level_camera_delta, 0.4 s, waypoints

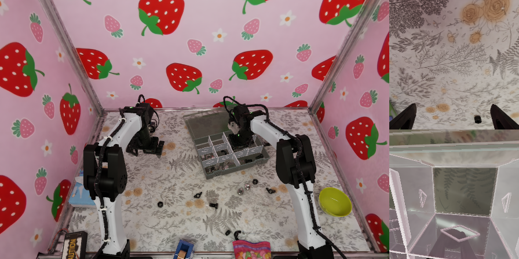R 171 869 603, -18 98 13, 95 14 29, 21. L -212 798 525, 0 100 0, 99 0 -12, 95. Camera 900, -2 77 64, 100 2 0

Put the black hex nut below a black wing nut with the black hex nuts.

R502489499500500500515 L500500500500500500501
